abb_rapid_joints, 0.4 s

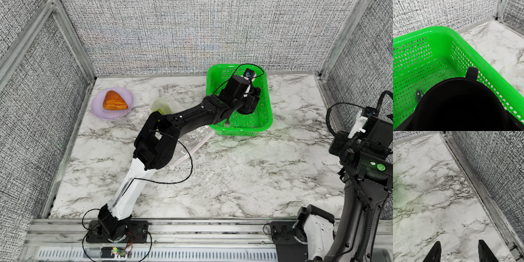R joints -28 41 50 -48 -3 -3, 214 -412 235, 70 -32 -64, -42 -91 0, 36. L joints -45 138 115 -6 -10 -5, 491 -157 143, 72 -50 -49, -57 -82 0, 82. Camera -174 17 863, 56 3 -83, 1 -100 -3
T_ROB_R: MoveAbsJ [-28.3,41.4,49.8,-48.2,-3.0,-2.7], vmax, fine, tool0;
T_ROB_R: g_MoveTo 35.8;
T_ROB_L: MoveAbsJ [-45.3,137.8,114.9,-6.5,-9.5,-5.5], vmax, fine, tool0;
T_ROB_L: g_MoveTo 81.9;

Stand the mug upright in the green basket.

T_ROB_R: g_MoveTo 36.2;
T_ROB_L: MoveAbsJ [-45.2,141.7,112.6,-2.2,-9.3,-5.5], vmax, fine, tool0;
T_ROB_L: g_MoveTo 70.8;
